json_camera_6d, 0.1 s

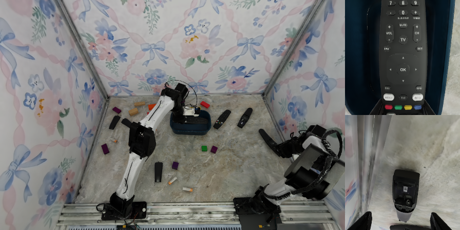R 587 175 874, 8 25 97, -91 42 -3, 64. L 59 26 951, 31 47 82, -5 87 -48, 40. Camera 882, -2 -61 -80
{"right": {"position": [0.587, 0.175, 0.874], "rotation": [0.412, 0.874, -0.258, -0.908, 0.419, -0.030], "gripper": 0.064}, "left": {"position": [0.059, 0.026, 0.951], "rotation": [0.949, -0.109, -0.297, -0.051, 0.874, -0.482], "gripper": 0.040}}

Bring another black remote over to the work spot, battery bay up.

{"right": {"position": [0.588, 0.177, 0.874], "rotation": [0.415, 0.872, -0.258, -0.907, 0.419, -0.041], "gripper": 0.065}, "left": {"position": [0.052, 0.033, 0.955], "rotation": [0.957, -0.108, -0.268, -0.047, 0.858, -0.512], "gripper": 0.000}}
